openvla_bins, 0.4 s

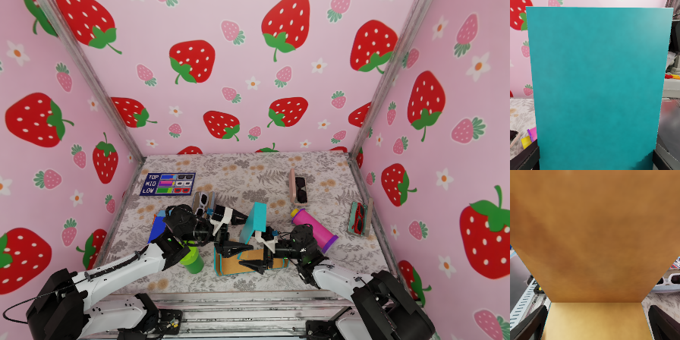R -31 244 709, -100 -1 9, 7 -73 68, 96. L -17 180 638, 100 3 -7, -7 72 -69, 79. Camera 900, -2 -65 -76

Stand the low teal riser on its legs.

134 129 127 127 128 127 255 118 122 148 122 120 133 100
